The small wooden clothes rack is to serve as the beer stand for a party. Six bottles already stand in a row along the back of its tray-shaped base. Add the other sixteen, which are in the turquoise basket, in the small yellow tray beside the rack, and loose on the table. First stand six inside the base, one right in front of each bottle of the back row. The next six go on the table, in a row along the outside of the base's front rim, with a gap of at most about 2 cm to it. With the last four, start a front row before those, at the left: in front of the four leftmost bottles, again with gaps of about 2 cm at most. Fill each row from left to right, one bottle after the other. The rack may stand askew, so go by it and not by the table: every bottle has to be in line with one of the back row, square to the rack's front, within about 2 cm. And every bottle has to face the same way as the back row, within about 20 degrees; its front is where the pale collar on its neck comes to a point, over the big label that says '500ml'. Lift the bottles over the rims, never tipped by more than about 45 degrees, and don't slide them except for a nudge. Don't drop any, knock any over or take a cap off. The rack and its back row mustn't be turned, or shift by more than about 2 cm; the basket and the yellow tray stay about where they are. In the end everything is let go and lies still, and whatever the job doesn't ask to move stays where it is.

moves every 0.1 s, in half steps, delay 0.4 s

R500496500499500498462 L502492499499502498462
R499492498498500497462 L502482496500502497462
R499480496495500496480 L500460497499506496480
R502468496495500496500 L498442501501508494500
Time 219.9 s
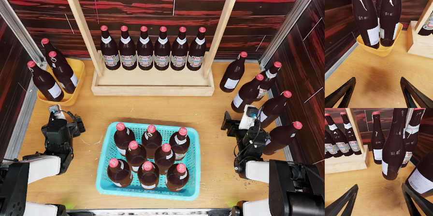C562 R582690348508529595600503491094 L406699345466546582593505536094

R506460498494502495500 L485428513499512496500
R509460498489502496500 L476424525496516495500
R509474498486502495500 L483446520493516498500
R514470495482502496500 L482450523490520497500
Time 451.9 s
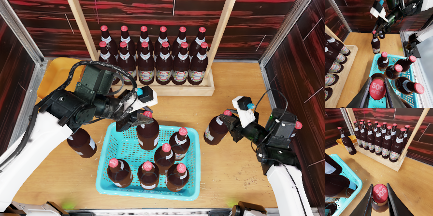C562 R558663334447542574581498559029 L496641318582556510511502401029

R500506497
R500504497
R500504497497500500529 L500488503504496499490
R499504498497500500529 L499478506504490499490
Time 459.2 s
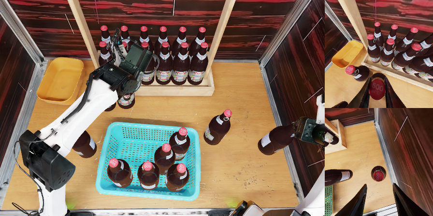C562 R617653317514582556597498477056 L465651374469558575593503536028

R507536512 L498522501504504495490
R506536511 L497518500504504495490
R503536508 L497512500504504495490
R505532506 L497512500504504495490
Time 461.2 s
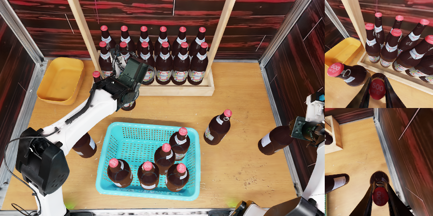C562 R618664324514583555597499476029 L464663375470555578593499537028

R510474513511498492490 L503516498494502502490
R510472513511498492490 L502516499494502502490
R510472513511498492490 L500516497494502502490
R508472514511498492490 L500516497
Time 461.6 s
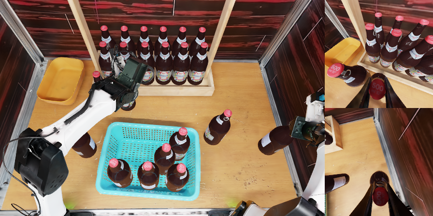C562 R618664324514583555597499476029 L463663376471555578593498536028

R508472514511498492490 L500514497
R508472514511498492490 L500514497
R510474513511498492490 L500514497
R510472513511498492490 L500514497
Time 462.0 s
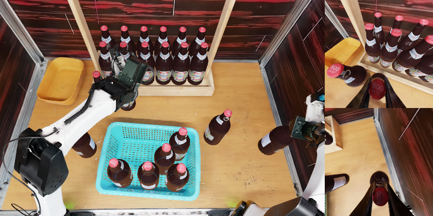C562 R618664324514583555597499476029 L463663376471555578593499536028

R508474514511498492490 L500514497
R508474514510498493490 L500514497
R508474514510498493490 L500514497
R508474514510498493490 L500514497
R507474512510498493490 L500514497
R507474512510498493490 L500512497
R506472508506506495490 L500512497
R505468504503514498490 L502512496
R504462502503518498490 L500512497
R498454504503518498490 L500512497
R496452505504518499490 L500512497
R495452504504516499490 L500512497
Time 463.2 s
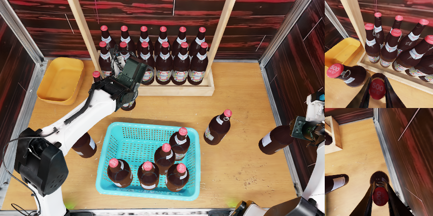C562 R619664324515582555597499476029 L463663376471555578593499535028

R497458500503514500490 L502512496
R493466498501514502490 L500512497
R488472497500514503490 L500512497
R488476497500512503490 L500510497
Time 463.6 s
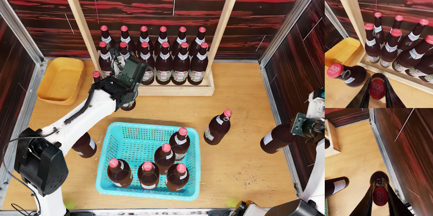C562 R619661325519582553595497469029 L463663376471555578594499535028

R490478497500508503490 L500510497
R498476497501508502490 L500510497
R502476496503506500490 L500510497
R502476499503506498490 L499510496
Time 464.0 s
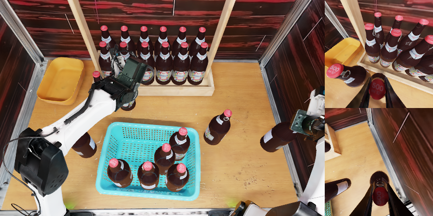C562 R617659325521583552594498465029 L463663376471555578594499535028

R502478499 L500510497
R502480499 L500510497
R502484499 L500510497
R499492498 L500510497
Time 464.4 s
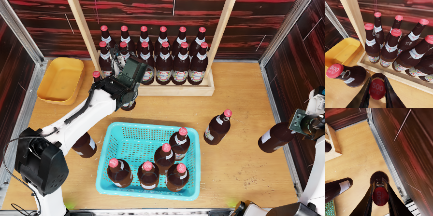C562 R616659325521583551593499464029 L463663376471555578594499535028

R498496497 L500508497
L500508497
L500508497
L500508497
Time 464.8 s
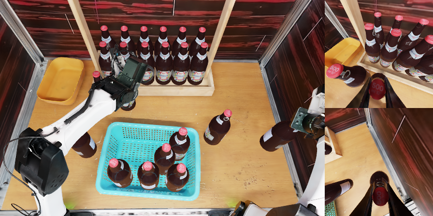C562 R617656325522583552592499462029 L463663376471555578594499535028

L500508497
L500508497
L500508497
L500508497
